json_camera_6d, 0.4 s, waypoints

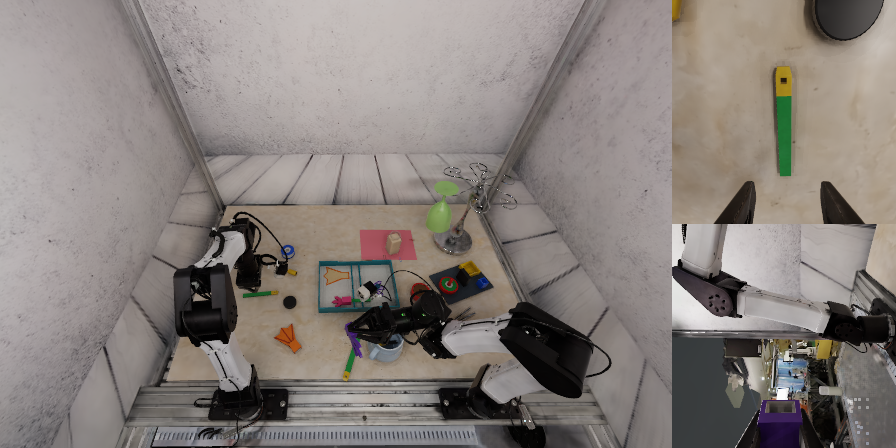R 40 251 669, -97 10 -22, -9 70 71, 23. L -264 195 916, 0 67 74, 11 74 -67, 40. Camera 886, 0 -67 -74
{"right": {"position": [0.040, 0.251, 0.669], "rotation": [-0.229, -0.711, 0.665, -0.091, 0.696, 0.712], "gripper": 0.023}, "left": {"position": [-0.264, 0.195, 0.916], "rotation": [0.994, -0.077, 0.074, 0.107, 0.738, -0.667], "gripper": 0.040}}

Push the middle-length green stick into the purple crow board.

{"right": {"position": [0.039, 0.251, 0.669], "rotation": [-0.225, -0.710, 0.667, -0.091, 0.697, 0.711], "gripper": 0.000}, "left": {"position": [-0.265, 0.228, 0.955], "rotation": [0.994, -0.083, 0.071, 0.109, 0.741, -0.663], "gripper": 0.041}}
